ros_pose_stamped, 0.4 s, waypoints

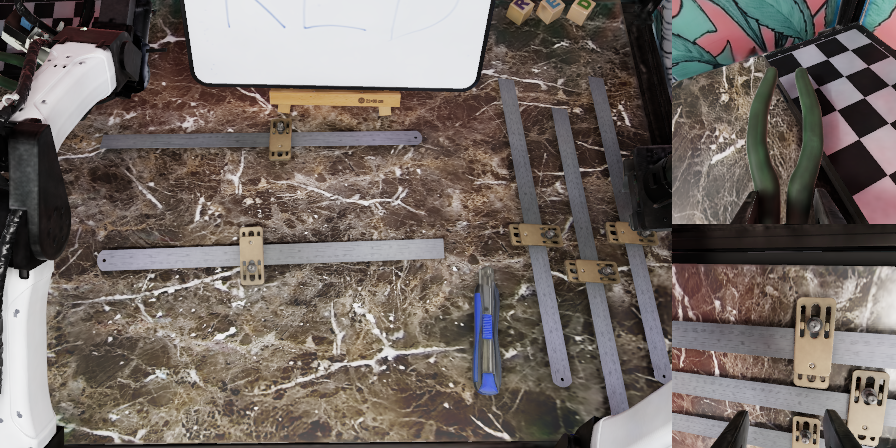R 338 -426 81, 16 -5 -99, -99 -3 -15, 44. L 541 378 58, 28 79 -55, 93 -37 -7, 33. Camera 3 -14 839, 38 -2 -93, -1 -100 2
right_pose: {position: {x: 0.3378, y: -0.4262, z: 0.0810}, orientation: {x: -0.713, y: 0.696, z: -0.074, w: 0.036}}
right_gripper: {position: 0.0440}
left_pose: {position: {x: 0.5413, y: 0.3778, z: 0.0577}, orientation: {x: -0.738, y: -0.480, z: -0.377, w: 0.289}}
left_gripper: {position: 0.0334}

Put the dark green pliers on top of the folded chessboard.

right_gripper: {position: 0.0448}
left_pose: {position: {x: 0.6109, y: 0.3790, z: 0.0898}, orientation: {x: -0.770, y: -0.409, z: -0.431, w: 0.234}}
left_gripper: {position: 0.0000}
